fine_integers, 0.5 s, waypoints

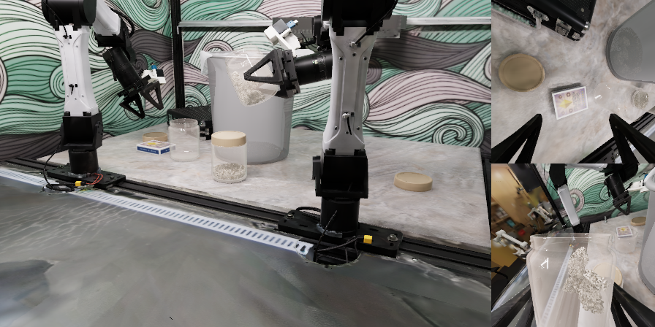R 141 -72 235, -36 91 -23, 89 26 -37, 85. L 295 353 117, 27 -42 -87, -21 -91 37, 92. Camera -626 -463 324, 84 45 -30, 47 -88 0
14127,-7197,23523,-13145,-12909,-5689,8494,29548,35308,11727,26870,-2048,4397,9240

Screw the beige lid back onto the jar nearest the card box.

14143,-7191,23551,-13140,-12916,-5699,4343,34235,41729,7652,31157,4707,-165,9358
